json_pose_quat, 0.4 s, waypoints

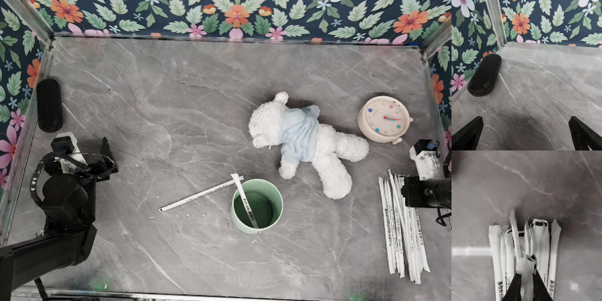R 300 -433 46, 19 0 -98, 1 -100 0, 12. L 374 353 90, 92 26 -29, 25 -97 -6, 96. Camera 156 0 762, 31 2 -95, 4 -100 -1
{"right": {"position": [0.300, -0.433, 0.046], "rotation": [0.001, -0.995, -0.006, -0.097], "gripper": 0.012}, "left": {"position": [0.374, 0.353, 0.090], "rotation": [0.100, -0.800, -0.085, -0.586], "gripper": 0.096}}

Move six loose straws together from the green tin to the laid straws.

{"right": {"position": [0.300, -0.430, 0.031], "rotation": [0.003, -0.996, -0.001, -0.086]}, "left": {"position": [0.374, 0.354, 0.090]}}
